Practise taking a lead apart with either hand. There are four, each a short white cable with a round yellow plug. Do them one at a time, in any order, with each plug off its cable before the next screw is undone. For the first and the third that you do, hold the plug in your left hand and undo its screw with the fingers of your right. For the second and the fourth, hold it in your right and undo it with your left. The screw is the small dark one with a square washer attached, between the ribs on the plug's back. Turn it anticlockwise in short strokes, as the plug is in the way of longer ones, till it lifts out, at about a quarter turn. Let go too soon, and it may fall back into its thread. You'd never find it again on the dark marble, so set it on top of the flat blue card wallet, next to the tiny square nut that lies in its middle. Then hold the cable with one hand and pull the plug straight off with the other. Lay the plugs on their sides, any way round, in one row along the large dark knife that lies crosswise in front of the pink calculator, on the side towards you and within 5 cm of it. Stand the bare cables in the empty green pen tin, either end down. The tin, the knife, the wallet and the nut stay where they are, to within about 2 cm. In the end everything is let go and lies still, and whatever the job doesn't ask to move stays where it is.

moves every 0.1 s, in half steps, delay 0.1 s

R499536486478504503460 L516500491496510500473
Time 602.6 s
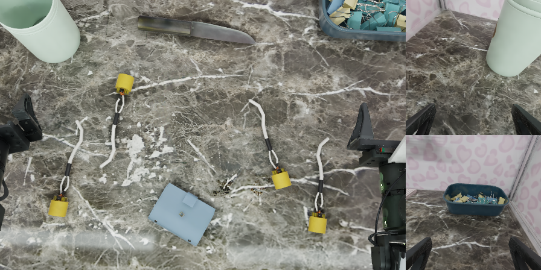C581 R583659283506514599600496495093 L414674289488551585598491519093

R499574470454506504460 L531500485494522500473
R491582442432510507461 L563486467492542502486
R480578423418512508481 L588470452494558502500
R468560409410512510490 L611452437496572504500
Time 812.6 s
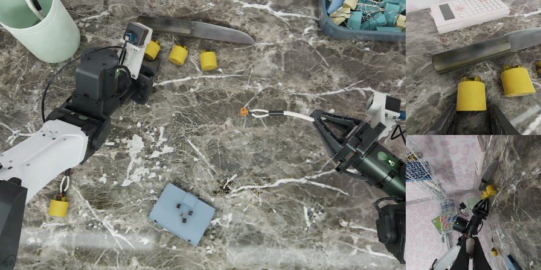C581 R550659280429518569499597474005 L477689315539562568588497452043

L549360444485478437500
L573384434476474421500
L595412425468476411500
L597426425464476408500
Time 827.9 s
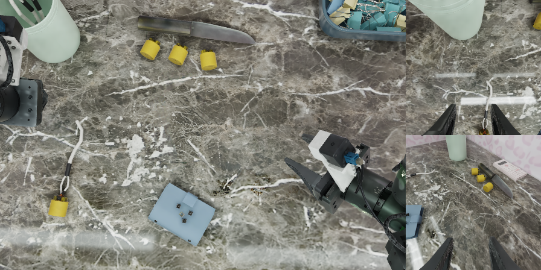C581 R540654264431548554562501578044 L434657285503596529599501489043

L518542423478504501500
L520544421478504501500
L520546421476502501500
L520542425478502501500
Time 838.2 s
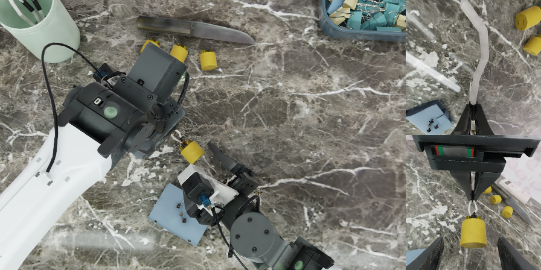C581 R500663261444538574571474566065 L488667277519597516570475567008

R491506514
R494504508
R498500504
hold
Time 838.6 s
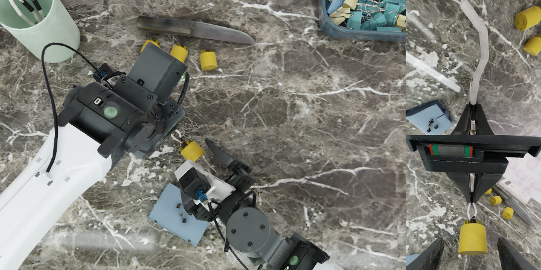C581 R499664263445538574571474566065 L488667277519597516570475567008

hold
R498500502502498500460
R498500502502498500460
R498500500502500500460
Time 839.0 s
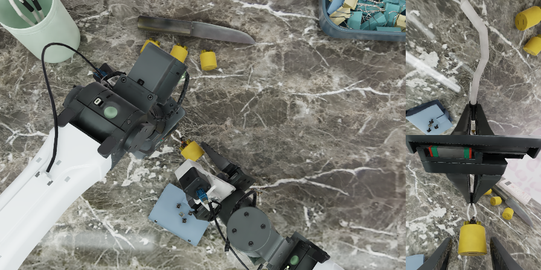C581 R499664263444537574571475566039 L488667277519597517570475567008

R498502500500498500469
R500502500500500500470
R500502498500500500470
hold
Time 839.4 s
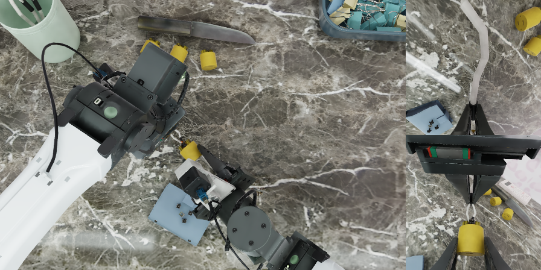C581 R499664263444537574571475566031 L488667277519597517570475567008

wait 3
L500498500500500500514
L502498500500500500510
L502500500500500500508
L500502498
L498504496
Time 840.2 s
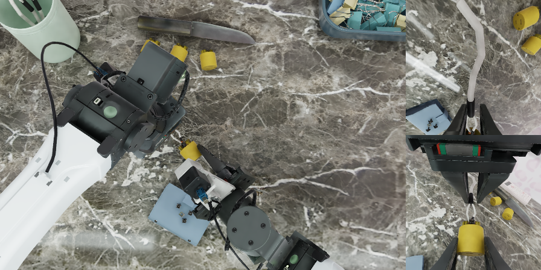C581 R499664263444537574571475566031 L488666277520597517570474567018

L498504496
L494496490496502502500
L489488484494506502500
L489466482492514498500
L489442484492520492500
R498502494504496506490 L497446480491528486500
R497504488507492512490 L499464470489534482500
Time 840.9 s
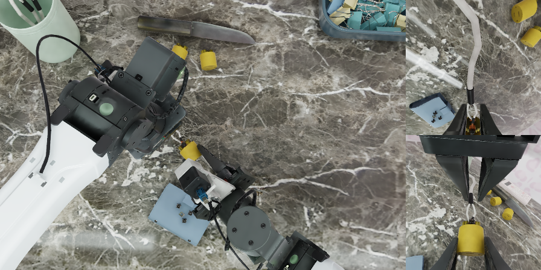C581 R499664263444537575571475566031 L489662276523597513573474563018

R501520484504492510490 L502490458487534485500
R501528484502492506490 L508498456487534485500
R501524486500494504490 L506502456489530486500
R498510492 L502498466492522490500
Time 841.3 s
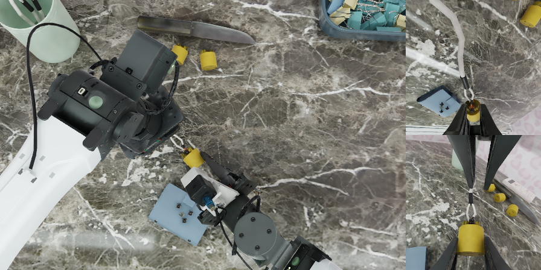C581 R500669260442535573570476568031 L490662272530595504580472554018

R496498496 L505496470491520488500
R496494500 L509494474491520486500
R496496500 L509498476491520486500
L503500480494516490500
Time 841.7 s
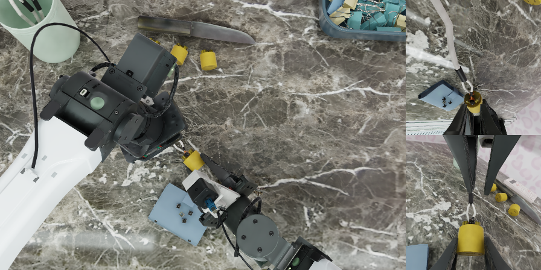C581 R500670260440534573569476568031 L493662269536593498583470547018

L501504482494512494500
L501510482494508498500
L503514480494504500500
L501514482494504500500
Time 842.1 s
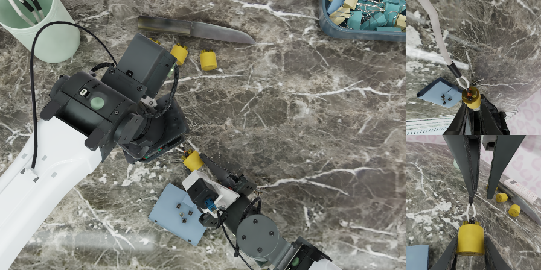C581 R500670260440534572569476568031 L494661268539592495584467543018

L501516484494502500500
L503512486
L503512486
L501510486
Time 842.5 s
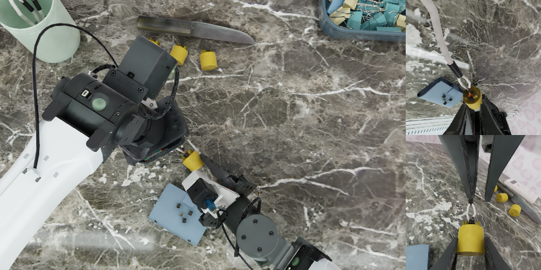C581 R500670260440534572569476568031 L494662267538592494584468543018

L501510488
L499510488
L502504492
L502500496
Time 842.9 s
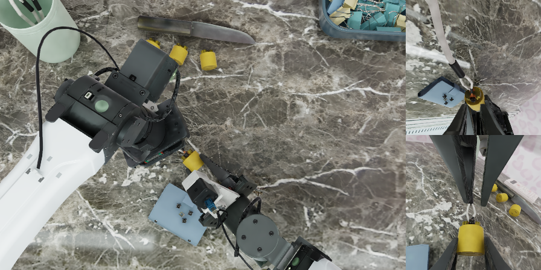C581 R500670260440534572569476568031 L494664266538592493584469543018

hold
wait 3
L500504498
L500508498
L502516496
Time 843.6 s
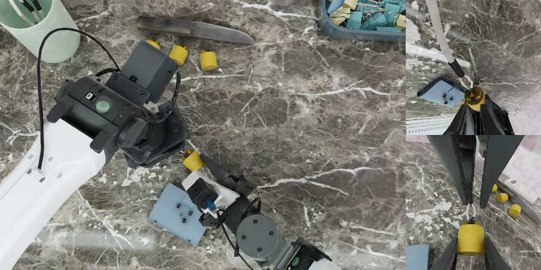C581 R500670260440534572569476568031 L494664266538592492584469543018

L504516498
L504512500
L506510502
L508510502
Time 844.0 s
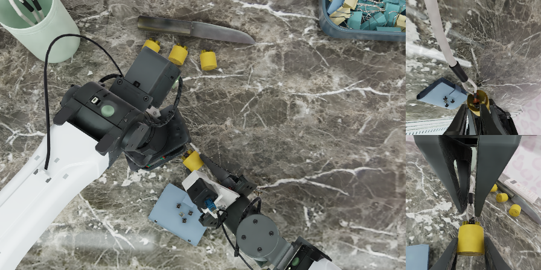C581 R500670260440534572569476568031 L494667265538592492585469543018

L510512498
L510510496
L510508496
L506504500
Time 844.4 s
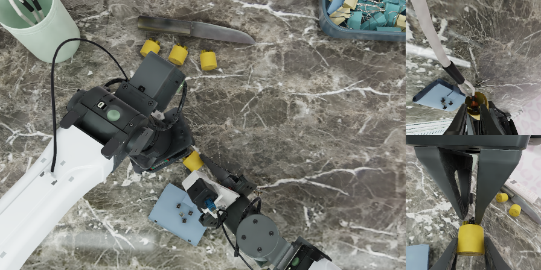C581 R500670260440534572569476568031 L496668264538592492585468542018

hold
hold
hold
hold
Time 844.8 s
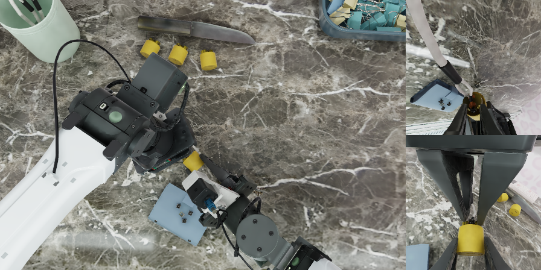C581 R500670260440534572569476568031 L497668264539592492584468543018

hold
hold
hold
hold
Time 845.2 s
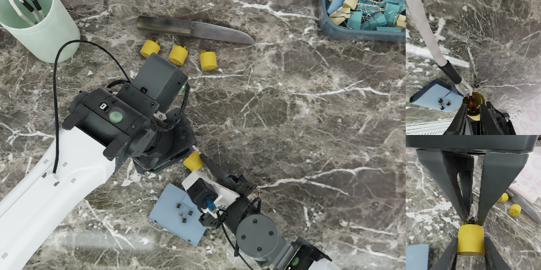C581 R500670260440534572569476568031 L497668264539592493584468543018

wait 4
L498502498500500502488
L498502498500500502488
hold
hold
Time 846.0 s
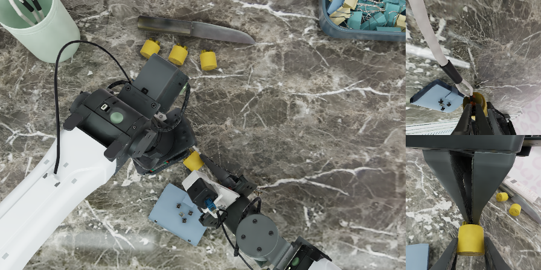C581 R500670260440534572569476568031 L497668264538592493584468543007

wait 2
L498502498484468503500
L498500498472434505500
L496500496460406508500
L496500496454392508500
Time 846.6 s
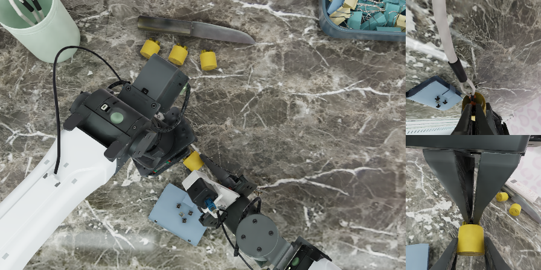C581 R500670260440535572569476568031 L497669264538592493577473558007

L498498496464418506500
L498498498478446503500
L498496498488472501500
R500496500 L498496498494484500500
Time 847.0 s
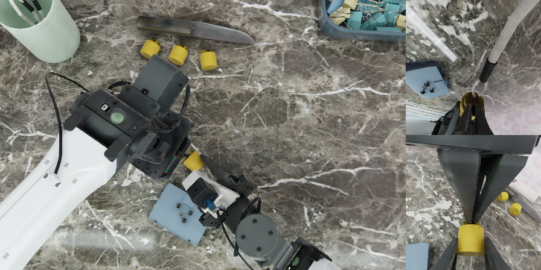C581 R500671260440535572569476568031 L496669264538592493551486585007

R498496500 L500496500496490500500
R498496500 L500496500498494500500
R500496502 L500496500
R500496502 L500496500
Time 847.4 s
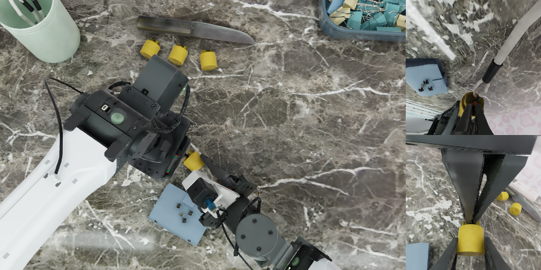C581 R500671260440535572569476569031 L496669264537592493547488588007

R500496502 L500496500
R498496500 L500496500
R498496500 L500496500
R498496500 L500496500
R498496500 L500496500
R500496500 L500496500
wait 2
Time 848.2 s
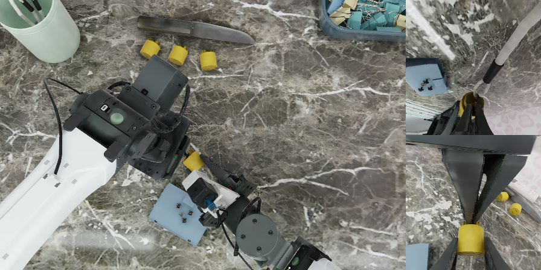C581 R500670260440535572569477568031 L496669264537593493546488588007

hold
hold
L500496498500500498511
L500494498500500498511
L498490498502510498508
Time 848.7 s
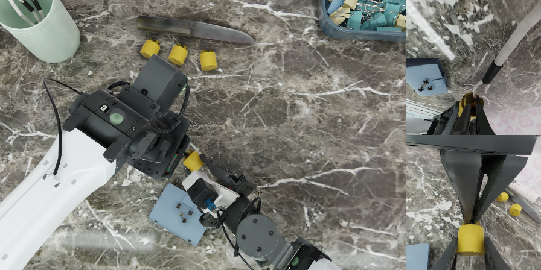C581 R500670260439534572569477569031 L496669264537593494546487588012

L496488498506522498500
L496490500520558495500
R502502502 L496492502534590492500
R504504502 L500498504536596492500
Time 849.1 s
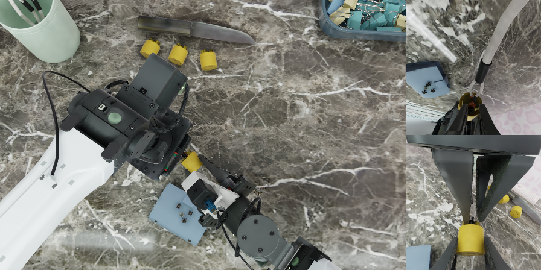C581 R499669260439533572568477569031 L496668264537593493558483580016

R504508500 L504504506536588492500
R504508500 L506506504524560495500
R504508500 L510510502516538495500
R504508500 L508510502508520498500
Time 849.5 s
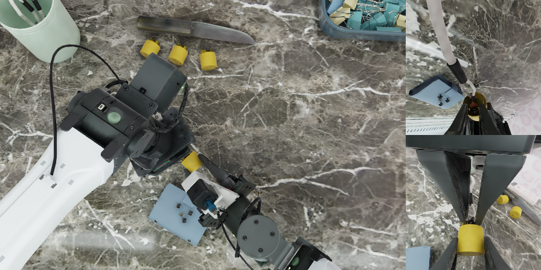C581 R499669260439533572569477569031 L496668264537592493581471550016

R504508500 L508510500504512498500
R502508498 L508510500502508498500
R502508500 L508510500502508498500
R502506498 L508510500502506498500
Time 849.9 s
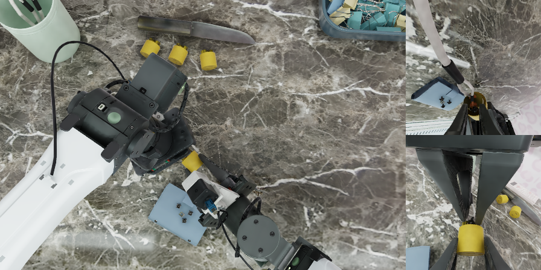C581 R500669260439533572569477569031 L496668264538592493584470546016

R502506500 L506510500
R500502498 L504510502
L504508502
L502504504
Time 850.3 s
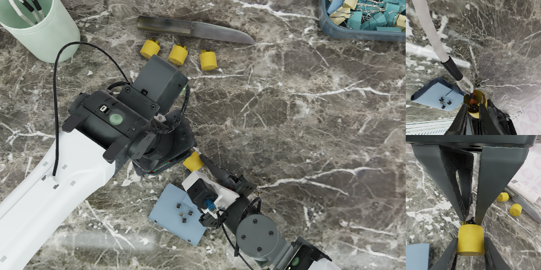C581 R500670260440534572569476569031 L496668263538592493584469544016

L502504504
L500504502
L498504504
L498504502
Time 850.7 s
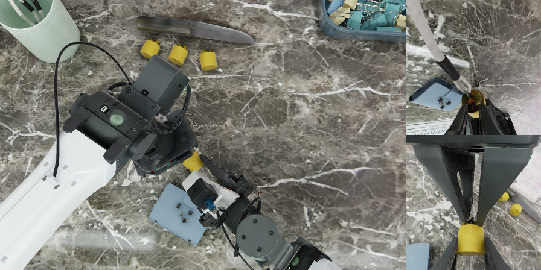C581 R500670260440535572569476569031 L497668263539592493584468543016

L498504502
L498504502
L498504502
R498496500
R498496502
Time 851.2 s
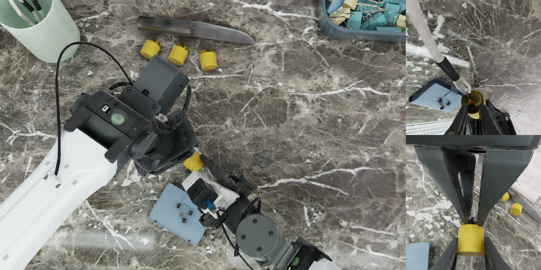C581 R500671259440535572569476569031 L497668264539592492584468543016

R498496502
R498496500
R498496500
R498496500
R498496502
R498496500
R498496500
R498496500 L498500502
R500496502 L496500502
R498496502 L494502502
R498496502 L494504502
R498496500 L498504500
L500504496
R498496502 L500504498
R500496502 L498504498
R498496502 L498504498
L498504498
L498504498
L496504498
L498504498
R498496500 L498504498
R498496502 L498502498
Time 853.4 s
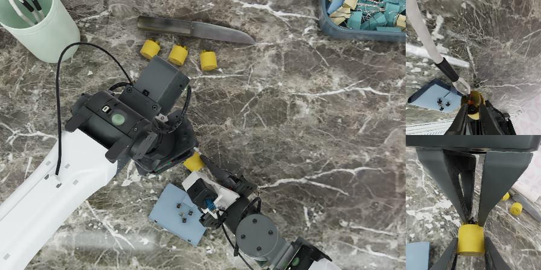C581 R500671259440535572569476569031 L497669264539592492584467543016

R498496502
R498496502
R498494500
R498494502
R498496502
R498496502
R498496500
R498496500
R498496502
R500496502
R498496502
R498496500
R498496500
R498496502
R500496502
R500496500
R498496500 L496500500
R498496500 L494500500
R500496502 L494500500
R500496502 L494500500
R500496500 L496500498
R498496500 L498502496
hold
hold
R500496500
R498496500
R500496500
hold
R500496502
hold
L496500500
L494500500
L494500500
L494498500
L496500498
L498500498
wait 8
L496500500
L494500500
L494500500
L494500500
L496500500
L498500498
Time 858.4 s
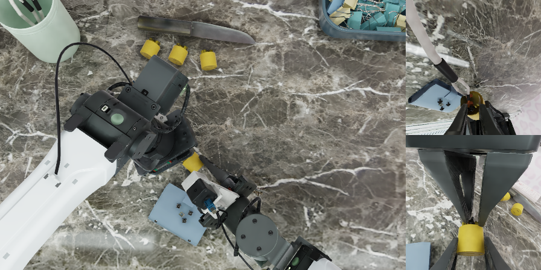C581 R500671259439535571568477569031 L497669264539592492584468543016

hold
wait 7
L496500498500502502489
L496500498500502502490
L496500498500502502493
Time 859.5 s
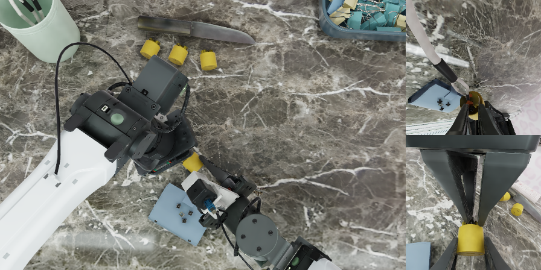C581 R500671259440535572568476569031 L497669264539592492584468544011

hold
hold
hold
L498500498486468503500
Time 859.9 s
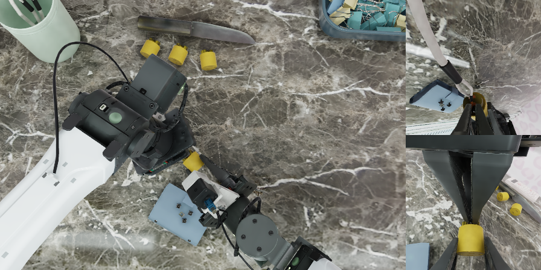C581 R500671260440535572569476569031 L496669264539592492584468544008

L498500496472434505500
L498498496460406508500
L496498496454390508500
L498498496464414508500
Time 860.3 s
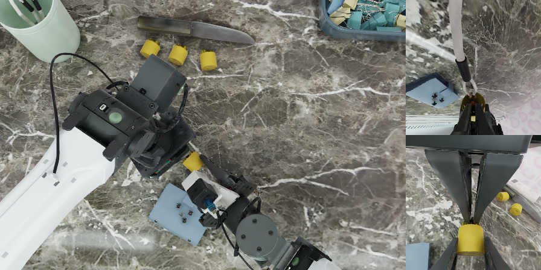C581 R500671260440535572569476569031 L496669264539592492570476567008

L498498498476442505500
L498498498486468503500
L500498498492480502500
L500498498496486500500
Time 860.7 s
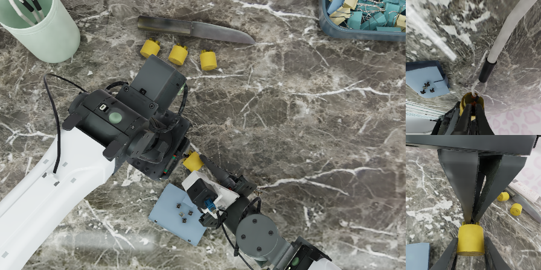C581 R500671260440535572569476569031 L496669264539592492551486585008

L500498498496490500500
L500498498498492500500
L500496500498492500500
L500496500498492500500
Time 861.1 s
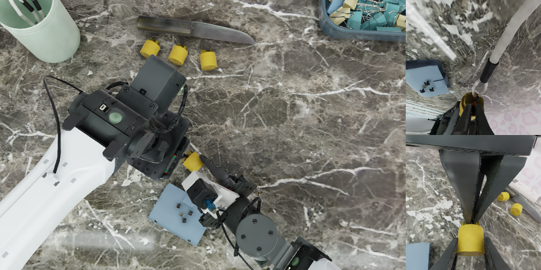C581 R500671259440535572568476569031 L496669264538592492549487586008

L500494498498492500510
L500490498498492500510
L498486498502502498507
L496480500506512498500
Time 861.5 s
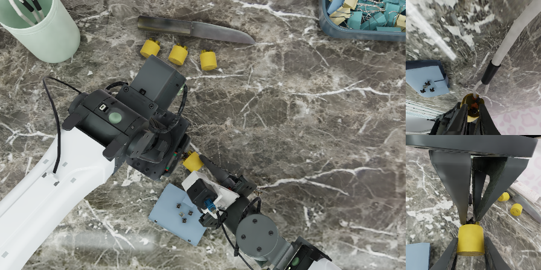C581 R500671259440535572568477569031 L496669264538592492548488587016

L496482502518542495500
L496482504530570493500
L500488504532574492500
L504492502530570493500
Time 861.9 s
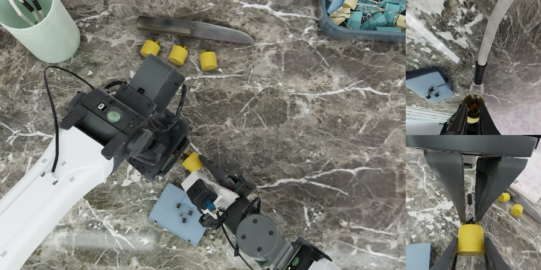C581 R500670259439535571568477570031 L495669264538592492563480575016

L508494498520548495500
R502504500 L512496495512530495500
R502504500 L512496493506516496500
R502504502 L510496494504510498500
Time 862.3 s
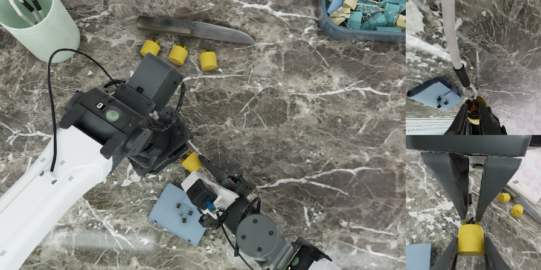C581 R499670259439534571568477570031 L495669264538592493578473557016

R504504502 L510496494502506498500
R504504502 L510496492
R502504500 L510496492
R502502502 L510496492
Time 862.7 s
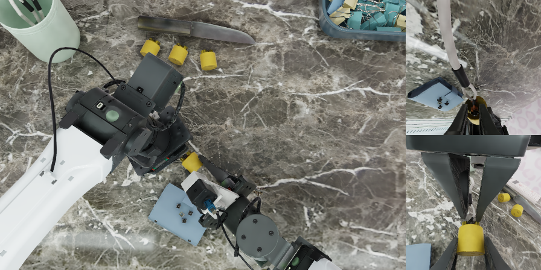C581 R500670259439534571568477570031 L495669264538592493578472556016

L510496492
R502504500 L508496492
L508498492
L508496490
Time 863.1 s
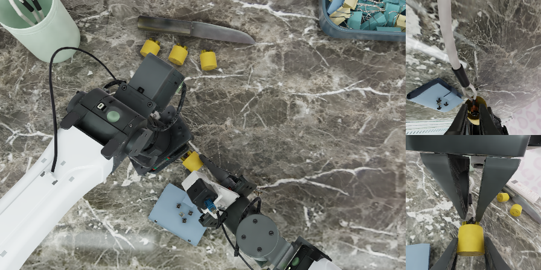C581 R500670260439534572569477569031 L495669265538592494579472555016

L506496492
L504494494
L500490498
L496486502
L492480504
L490474506
R502506500 L490476506
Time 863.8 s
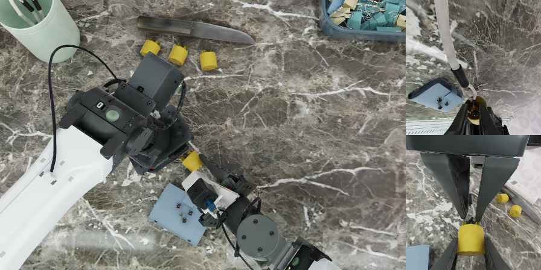C581 R500669260439533572569477569031 L495668265537593494580472554016

R504512498 L492480504
R506516496496500494490 L494484502
R506518494496500494490 L494486502
R506518496496500494490 L494488502
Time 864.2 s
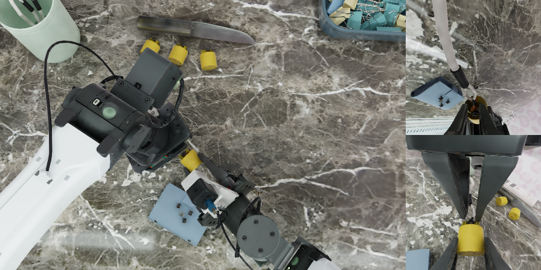C581 R499668260439531572569477569031 L494667265537593493580472553016

R506518496496500494490 L496488502
R506518496496500494490 L496488502
R506516496496500494490 L498488502
R506518496496500494490 L502488506
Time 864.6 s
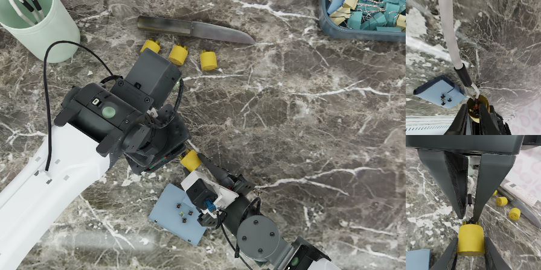C581 R499668260439531573569477568031 L494667264536593492580473553016

R506518496496500494490 L502490506
R506518496496500494490 L504492508
R506518494496498494490 L508494508504500494500
R504518494496498494490 L508494508504500494500
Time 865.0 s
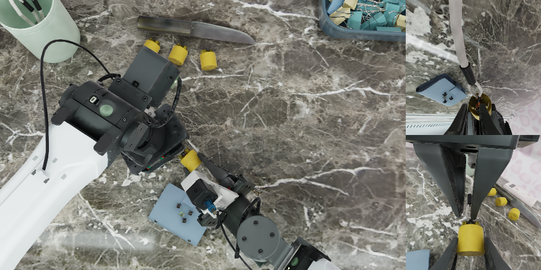C581 R499668260439531573569477568031 L493666264536593491580474554016

R504518494496498494490 L508496510504500496500
R504518494496498494490 L506496510
R504516494496498494490 L504496510
R504512496 L504498510
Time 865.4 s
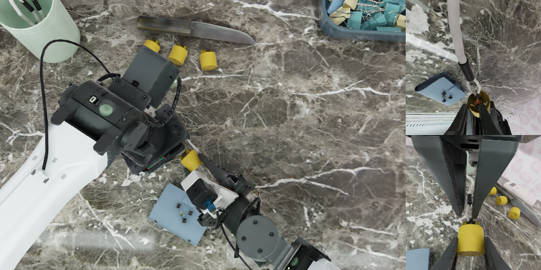C581 R499669260439532573569477568031 L494666264537592491580474554016

R502510496 L504498508
R502506498 L502498506
hold
hold
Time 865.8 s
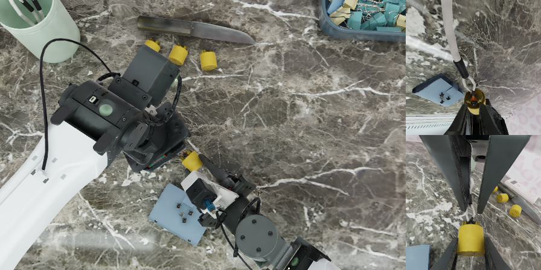C581 R500670260440534572569476569031 L494666265538592492580472554016

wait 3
L500504500
L502506498
L504512498
L506516496
L504518494
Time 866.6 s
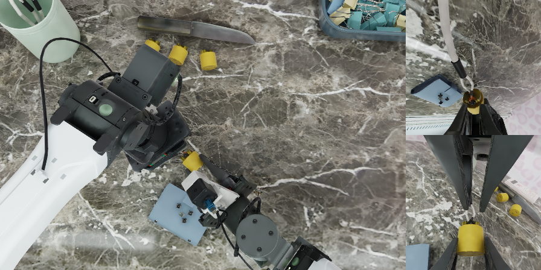C581 R500670260440534572569476569031 L495665266539592493579471553016

L504522490
L505526486
L503526484494500504500
L505524482494500504500
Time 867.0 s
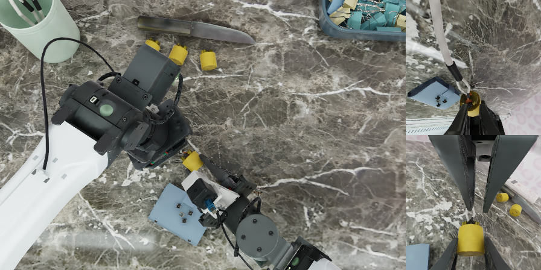C581 R500670260440534572569476569031 L495666267539592494579469553016

L505522480494500504500
L505520480494498504500
L503518480494498504500
L501518482494498504500
